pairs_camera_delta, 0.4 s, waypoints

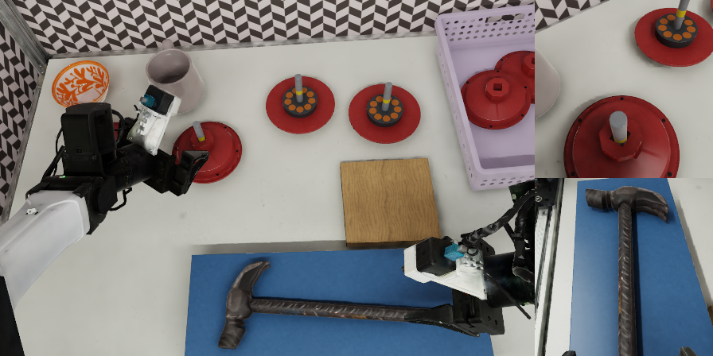R 179 139 654, -74 26 62, 8 -88 47, 54. L -140 -53 864, 52 -32 79, 81 46 -35, 90. Camera 847, -10 -46 -88

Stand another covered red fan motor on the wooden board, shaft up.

R: position x=+0 y=+0 z=+0 grip=+1 | L: position x=-26 y=+24 z=+1 rotation rx=+2.4 ry=+1.2 rz=+0.0 grip=+1
